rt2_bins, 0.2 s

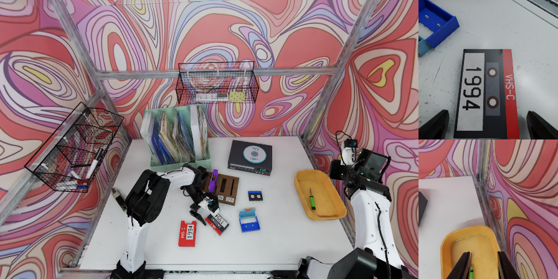R 342 -482 250, 77 -27 -57, -25 -96 12, 27. L 234 27 23, -50 -50 -71, -70 71 0, 84. Camera -89 3 843, 70 3 -71, 1 -100 -3

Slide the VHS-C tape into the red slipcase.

0 128 128 128 128 128 128 177 128 128 128 128 128 128 128
